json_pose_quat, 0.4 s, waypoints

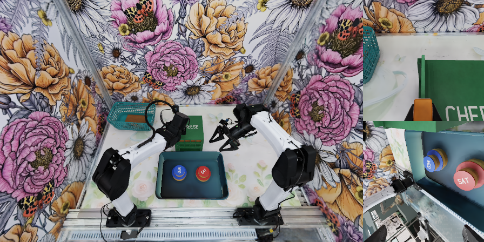R 259 -112 236, -21 75 -62, -11 -65 -75, 82. L 420 78 201, 83 -2 -56, -3 -100 0, 16. Camera -133 47 886, 64 1 -77, -1 -100 -2
{"right": {"position": [0.259, -0.112, 0.236], "rotation": [0.416, -0.901, 0.007, 0.121], "gripper": 0.082}, "left": {"position": [0.420, 0.078, 0.201], "rotation": [0.007, 0.882, -0.013, 0.470], "gripper": 0.016}}

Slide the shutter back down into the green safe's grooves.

{"right": {"rotation": [0.415, -0.902, 0.007, 0.122]}, "left": {"position": [0.421, 0.079, 0.177], "rotation": [0.000, 0.888, -0.016, 0.459], "gripper": 0.012}}
